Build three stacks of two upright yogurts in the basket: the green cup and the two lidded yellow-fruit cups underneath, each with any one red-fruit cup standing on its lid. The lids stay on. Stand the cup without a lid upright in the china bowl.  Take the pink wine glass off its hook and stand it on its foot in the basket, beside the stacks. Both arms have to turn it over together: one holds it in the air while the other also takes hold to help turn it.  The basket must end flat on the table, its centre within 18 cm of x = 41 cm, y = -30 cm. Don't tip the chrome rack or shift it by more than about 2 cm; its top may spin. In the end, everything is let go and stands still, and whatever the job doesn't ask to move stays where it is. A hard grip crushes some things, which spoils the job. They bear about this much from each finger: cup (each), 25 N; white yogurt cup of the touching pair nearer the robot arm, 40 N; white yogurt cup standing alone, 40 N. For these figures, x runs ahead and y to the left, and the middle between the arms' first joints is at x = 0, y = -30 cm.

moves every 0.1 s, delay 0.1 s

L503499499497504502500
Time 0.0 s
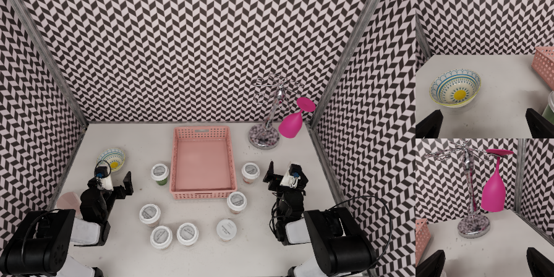C550 R576685375520500598598508480094 L419696375502517599600498499093

L507498498493508504500
L514495497490514506500
L518489498488518508500
L522492496485520509500
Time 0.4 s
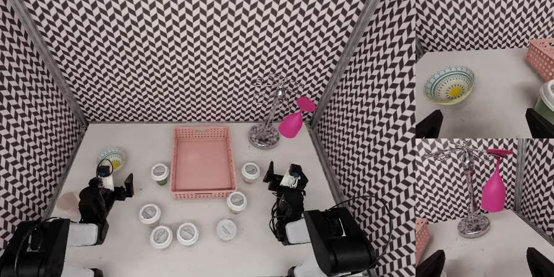C550 R576685375520500598598508480094 L422695374510524596599501489093

L527499493482521509500
L531505489480522509500
L534507488479522509500
L536504486480523509500
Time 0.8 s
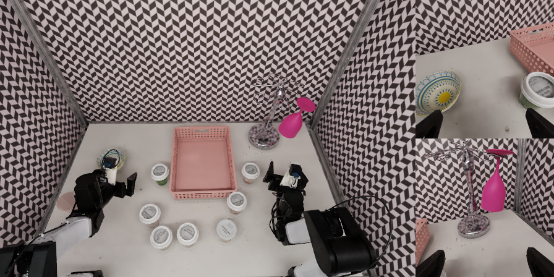C550 R576685375520500598598508480094 L429693374525540588595506470093

L537500486481523509500
L533498485482522510500
L530497485482522510500
L525499484481522509500
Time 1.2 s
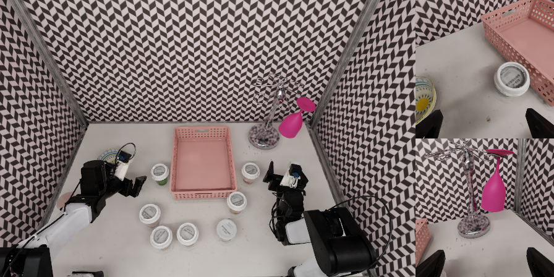C550 R576685375520500598598508480094 L439691372537555575587508451093

L521503484480522509500
L519504483480522509500
L519503482480523509500
L517506485484518507500
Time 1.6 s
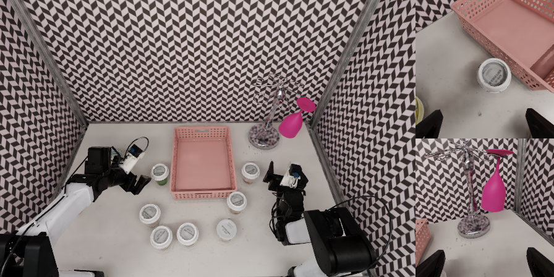C550 R576685375520500598598508480094 L445690371545572554573505432093

L514508487488513504500
L511510488491509502500
L510507492494507501500
L510501498497506500500
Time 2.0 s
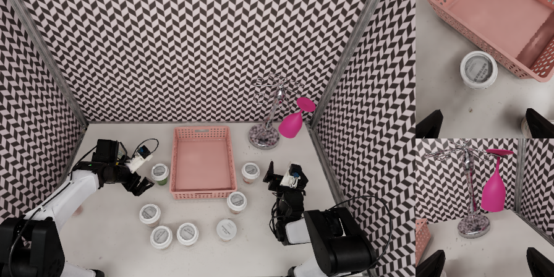C550 R576685375520500598598508480094 L448694368546579541566500425093

L510499501498506500500
L510498502499505500500
L508497501499504499500
L506495500500503499500
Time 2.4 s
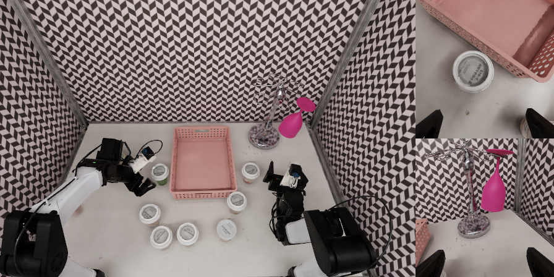C550 R576685375520500598598508480094 L450696369546580537563499423093

L504494500
L504493500
L504493500
L504493501
L504494500
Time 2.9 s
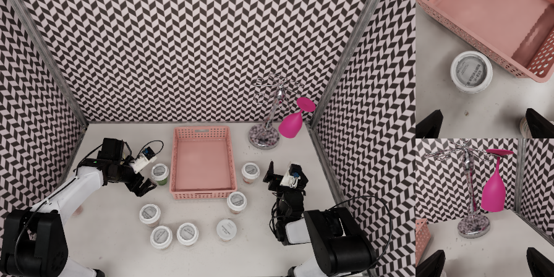C550 R576685375520500598598508480094 L450695369547580537563500422093

L503496500
L501499499
L501500499
hold
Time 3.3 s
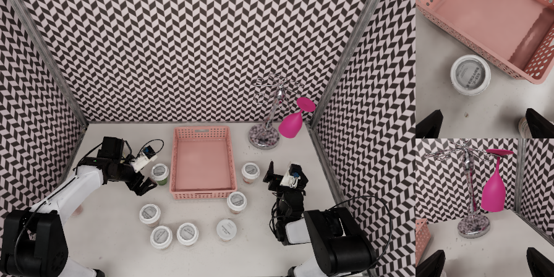C550 R576685375520500598598508480094 L451694369548580537562499421093

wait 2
L496499513
L493498525
L499507529
L504519524
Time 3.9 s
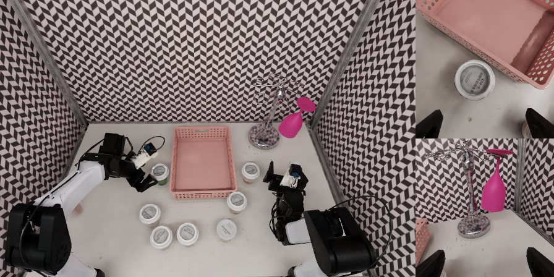C550 R576685375520500598598508480094 L451694375549580536561499421093

L509526516
L510524515
L510519514
L508517511
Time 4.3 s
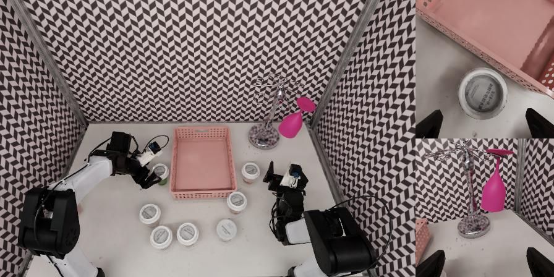C550 R576685375520500598598508480094 L454701378549580534560498420093

L506516509501497501500
L504516507500497501500
L502516505500497501500
L500513504500497501500
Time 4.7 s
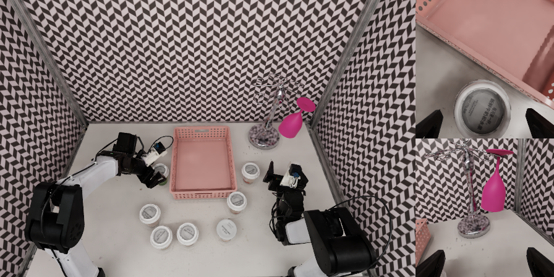C550 R576685375520500598598508480094 L457704381550579535559498419093

L500512503500497501500
L501514502500497502500
L501516502499497502500
L499515501499497502500
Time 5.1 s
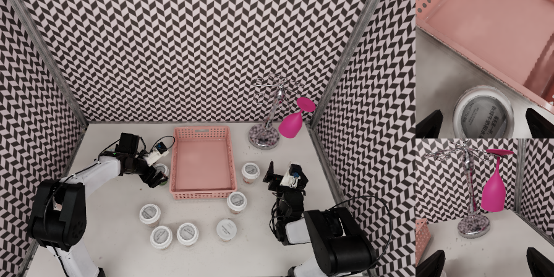C550 R576685375520500598598508480094 L459705382550579536559499419093

L497512500499497502500
L496510500499497502500
L496509499499497501500
L496509499499497501500
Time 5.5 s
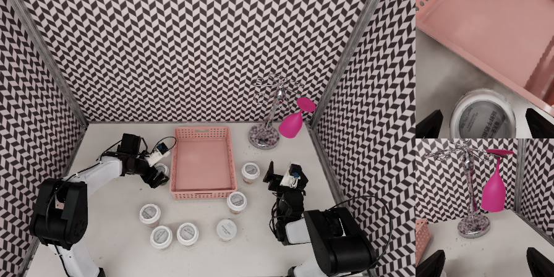C550 R576685375520500598598508480094 L459706382550579536559499420093

L496509499499497501500
L496508499499497502500
L497505500
L498502501
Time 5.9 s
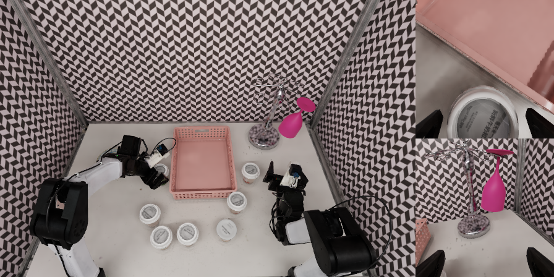C550 R576685375520500598598508480094 L458708382548580536561499421093

hold
hold
hold
hold
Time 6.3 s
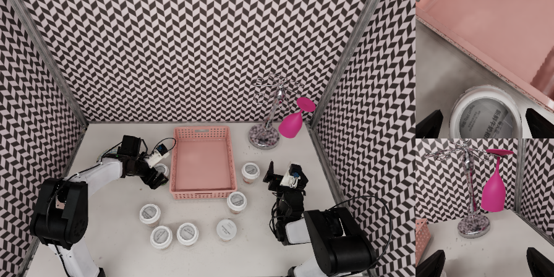C550 R576685375520500598598508480094 L458708382547580537562499421093

L501500499500501499495
L501500499500501499495
L501500499500501500494
L501500499500501500494
L501499500500501500494
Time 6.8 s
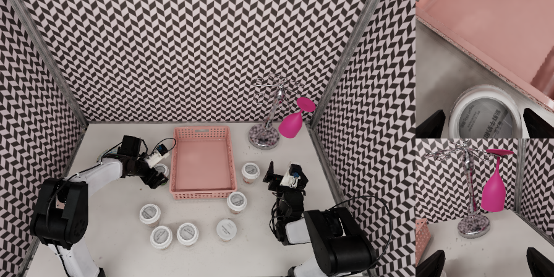C550 R576685375520500598598508480094 L458709382547580536562499421085

L501499500500500499494
L501499500500500499494
L501499500500500499494
L501499500500501500494
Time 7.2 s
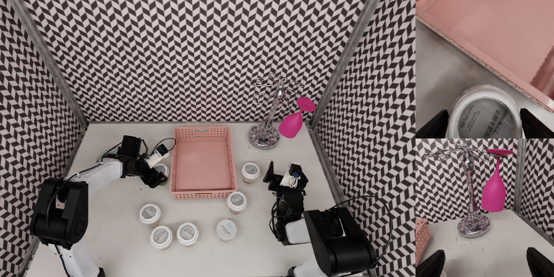C550 R576685375520500598598508480094 L458709382547580536562499421077

L501499500500500500494
L501499500500500500494
L500499500500500500494
R498500500497498499500 L500484500500500500495
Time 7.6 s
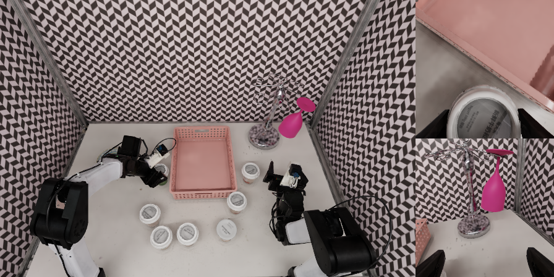C550 R576685375520500598598508480094 L458709382548580536562499421072

R496501500493495499500 L500469500500500500495
R496500500494495499500 L500469500500500500507
R494501501492494498500 L498457506503498499500
R492506503489493498500 L495449509504496499500
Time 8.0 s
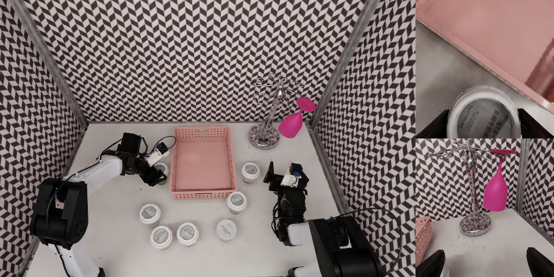C550 R575684374516504599598507484094 L458706382547582533562496421072

R491506503487492497500 L493439512504494499500
R489504502487491497500 L497433516505492499500
R487508501485490497500 L500433517504491500500
R488511500485490497500 L500443513503491500500
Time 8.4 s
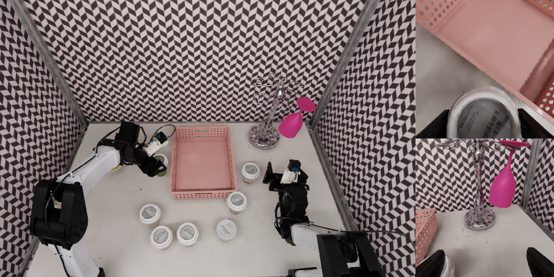C550 R573684375509513599600503491094 L459691387546580537565497424072

R486512499483489497500 L511457511502491501500
R484512498482488496500 L521473509500491501500
R479510497481487496500 L531485509499492501500
R477511495480487496500 L533491512499491501500
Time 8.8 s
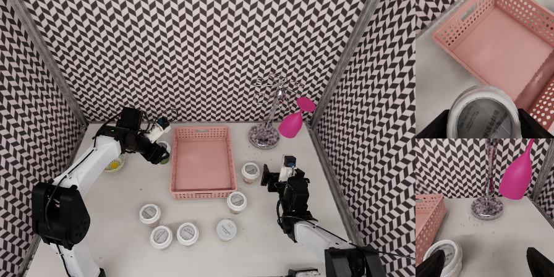C550 R569685375499527596600499501094 L466681390545580541569499427072

R477513492479486496500 L532494513500491501500
R476514490479486496500 L531493515501490501500
R477512489479485496500 L532491516503490500500
R478510489479485496500 L532490517503490500500
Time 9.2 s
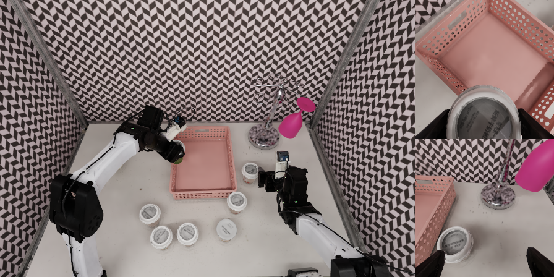C550 R564688374491542590599497511094 L477683392542582540571498430072

R481507488480485496500 L533491517503490500500
R482508487480485496500 L533490519504490500500
R486511488483488497500 L519490514504491500500
R487513489484489497500 L516490513503491500500
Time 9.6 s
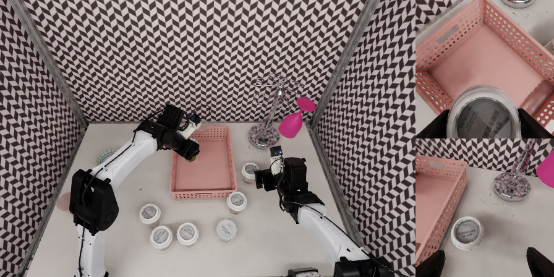C550 R559687373481558579597497525094 L492684395540582542574498433072

R488512490485490498500 L514490514503491500500
R488507493486490498500 L517488517504492499500
R490503495490492499500 L510490513504493500500
R491505497493494499500 L509491509503494500500
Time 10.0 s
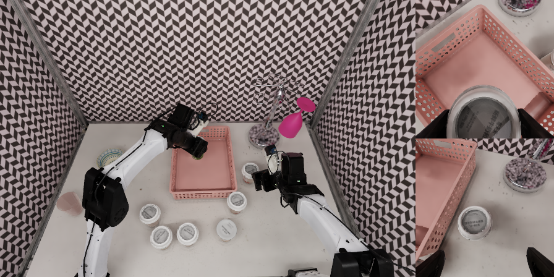C550 R557690371477567571595498532094 L497685398538582544577498436072

R491508498494495499500 L507490509503493500500
R491508501495495499500 L507488512504493500500
R492505503496496500500 L506489511504493500500
R492502504498496500500 L505490510504494500500
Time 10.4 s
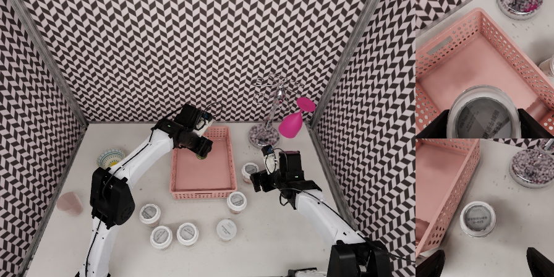C550 R556693371476571566594499535094 L501685399536582545579498439072

R492501504498496500500 L504490510504494500500
R492501504498496500500 L504490510504494500500
R492499504499497500500 L504489510504495500500
R493498502 L502489509504496500500
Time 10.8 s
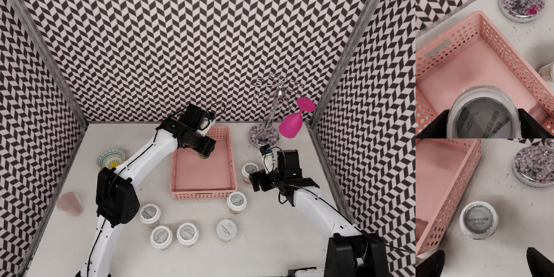C550 R555695372475573564593499536094 L503686400535582545581498441072

R494497501 L499488507504496500500
R495497502 L497488507503496500500
R495497502 L497488507504496500500
R495496502 L498488507504497500500
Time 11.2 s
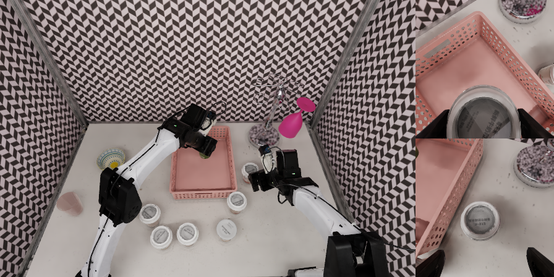C550 R554695372475573564593499537094 L504686400535582545581498442072

R496497501 L497489506504497500500
R498498500 L498489506504497499500
L499491505503498499500
R499501498 L500492504
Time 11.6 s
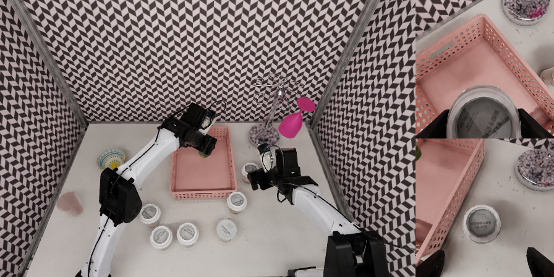C550 R554694373474572564592499538094 L503685401533582547583500444072

L501492503
L501495502
L500497501
L501498501
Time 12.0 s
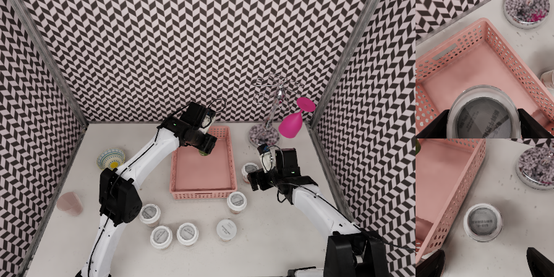C550 R553694373474573563592500538094 L503683402533581549583500444072

L501498501
L500498500
hold
hold
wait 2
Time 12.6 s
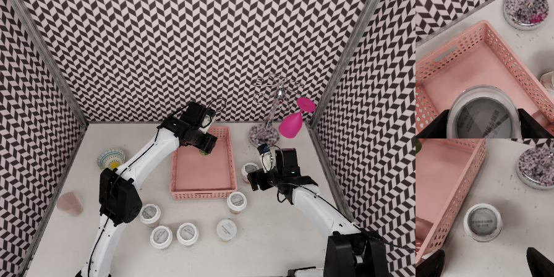C550 R553694373474573563592500538094 L503683402533580549583500444072

hold
R497510505 L502503502
R494521508 L505507505
R491530518 L510518510
R491535524 L514530515
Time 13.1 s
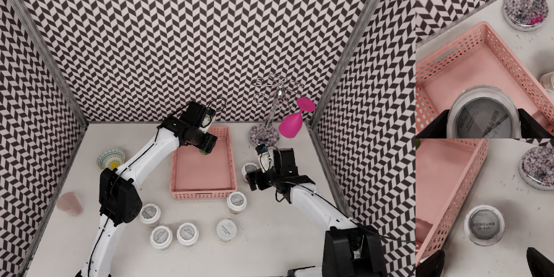C550 R551698375473573562592500540094 L504682403534579551583500444072

R493531524 L514546514
R496521521502503501500 L512552511
R498508517504503501500 L509544507
R499502515505503501500 L508537506
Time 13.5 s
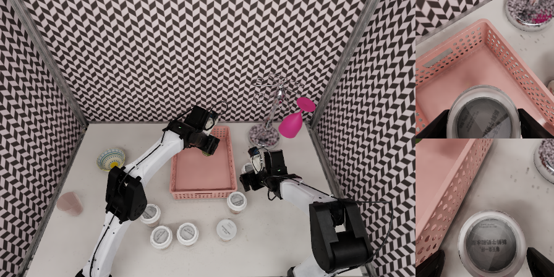C550 R548709380472575559591501541094 L506693406533580549583500444072

R499500513504503500500 L507533505
R500501511503503500500 L506533504
R501502510503503500500 L505533502
R502501507502503500500 L504530501
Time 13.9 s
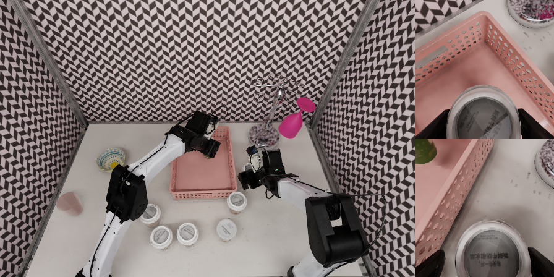C550 R547709382471574561591501542094 L507698407534579550583500444072

R503500505502503500500 L504528501
R503500504501503500500 L503528500
R503500504501503500500 L503527499
R503500504501503500500 L502527499
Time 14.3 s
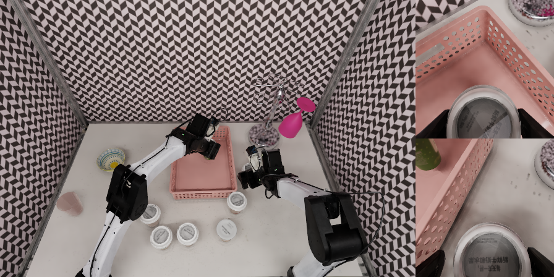C550 R547710383472573562591500541094 L508701408535579551583500444072

R502500503 L502527499497500502500
R502500502 L502524499
L502522498498500502500
L502522498497500502500
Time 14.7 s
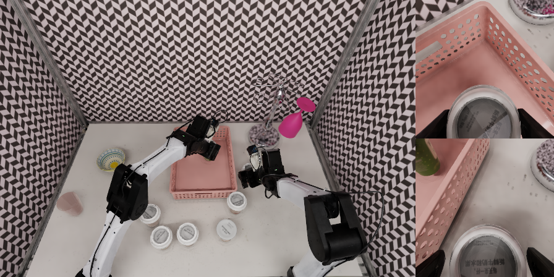C550 R548709384473573563592500539094 L508702408535579551583500444072

L501521497497500502500
L501519498497500502500
L501519498497500502500
L501518498497500502500
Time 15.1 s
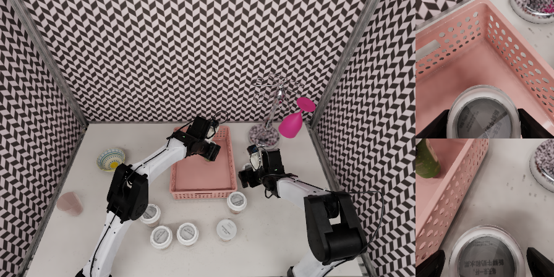C550 R548709384473573563592500539094 L508704408534579551583500444072

L501513498
L500505499
hold
hold
